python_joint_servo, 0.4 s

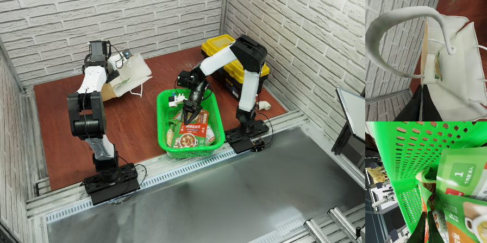R joints 38 91 46 -48 -48 -2, 108 -64 77, -48 58 -66, 41 -52 -75, 4. L joints -18 71 62 -25 2 60, 366 177 257, 77 -28 -58, -64 -31 -70, 2. Camera -738 326 1025, 64 -28 -71, -40 -92 0
right.servo_j([0.666, 1.580, 0.799, -0.834, -0.835, -0.041])
right.gripper.move(0.004)
left.servo_j([-0.317, 1.247, 1.081, -0.443, 0.031, 1.052])
left.gripper.move(0.002)

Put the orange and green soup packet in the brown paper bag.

right.servo_j([0.739, 1.477, 0.913, -0.967, -0.779, 0.084])
right.gripper.move(0.000)
left.gripper.move(0.000)
